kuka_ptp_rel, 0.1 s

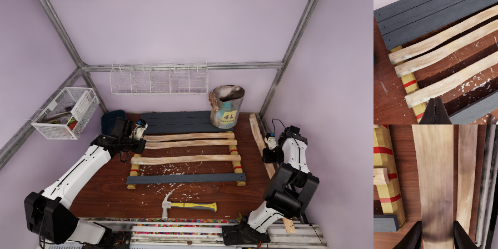R joints -34 96 76 -61 -9 -29, 295 -476 119, 21 3 -98, -8 -100 -5, 35. L joints -21 88 79 -45 3 5, 376 151 208, 52 -25 -81, -45 -89 -1, 0. Camera -85 -61 878, 65 -2 -76, -5 -100 -2

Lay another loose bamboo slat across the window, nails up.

R: PTP_REL {A1 -0.69, A2 -3.84, A3 -2.55, A4 -1.75, A5 -0.54, A6 -3.46}
R: GRIP(0.0)
